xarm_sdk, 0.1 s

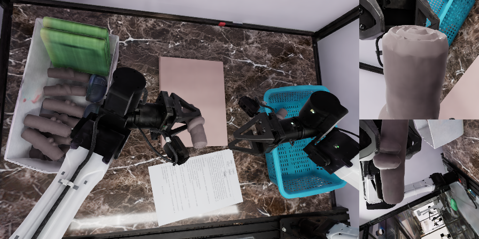R 304 -40 238, -18 97 -19, -35 -24 -91, 66. L 360 65 219, 1 -96 -26, -48 23 -85, 44. Camera 289 202 702, 13 -22 -97, -2 -98 22
right.set_servo_cartesian([304.4, -39.8, 237.6, -101.7, 22.4, 6.2])
right.set_gripper_position(581)
left.set_servo_cartesian([359.5, 65.0, 219.4, -107.2, -27.3, -171.6])
left.set_gripper_position(385)

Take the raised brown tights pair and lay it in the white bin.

right.set_servo_cartesian([300.7, -74.9, 232.9, -108.5, 23.7, 1.3])
right.set_gripper_position(585)
left.set_servo_cartesian([360.4, 107.6, 209.3, -117.1, -29.9, -164.6])
left.set_gripper_position(1)
